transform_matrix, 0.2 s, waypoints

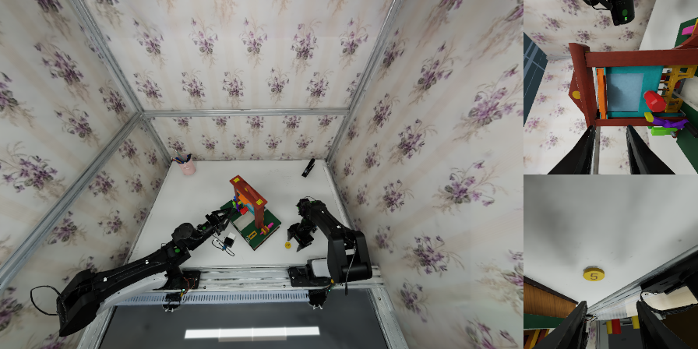R 130 -231 59, -30 33 -90, -84 -53 9, 56. L 210 58 234, 66 -75 1, 3 1 -100, 36. Camera -128 -71 883, 65 -1 -76, -2 -100 0
right matrix: 0.448 -0.842 -0.302 0.130 -0.781 -0.533 0.326 -0.231 -0.435 0.089 -0.896 0.059; gripper: 0.056
left matrix: -0.753 0.035 0.657 0.210 -0.657 0.013 -0.754 0.058 -0.035 -0.999 0.013 0.234; gripper: 0.036

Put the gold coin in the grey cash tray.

right matrix: 0.478 -0.855 -0.203 0.153 -0.789 -0.519 0.329 -0.228 -0.386 0.003 -0.922 0.062
left matrix: -0.754 0.035 0.656 0.211 -0.656 0.012 -0.755 0.058 -0.034 -0.999 0.014 0.234
